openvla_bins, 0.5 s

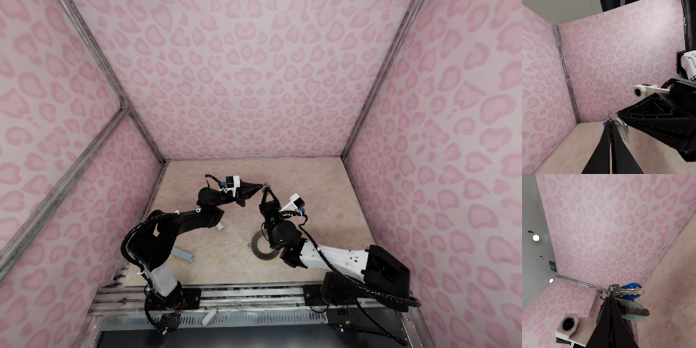R 24 62 692, -17 -86 48, 21 45 87, 1. L -6 47 709, 94 -29 -19, 16 86 -48, 2. Camera 888, -1 -63 -77

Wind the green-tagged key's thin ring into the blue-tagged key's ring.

126 130 131 118 69 159 0 128 127 129 128 128 127 0
